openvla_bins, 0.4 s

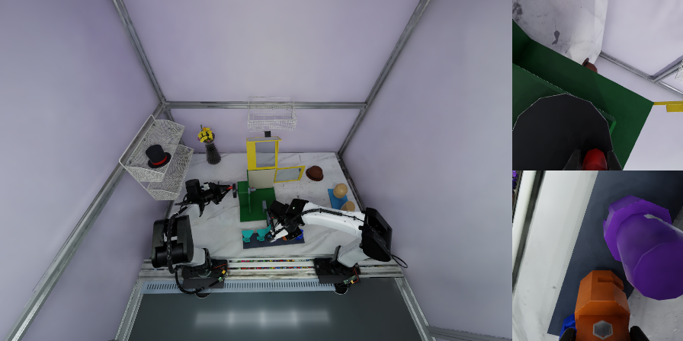R 148 300 798, 1 63 78, -43 -70 57, 32. L -149 92 871, 77 -28 58, -4 -92 -39, 16. Camera 892, 1 -62 -78

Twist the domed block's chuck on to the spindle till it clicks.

128 123 122 128 128 128 0 128 128 128 128 128 128 1
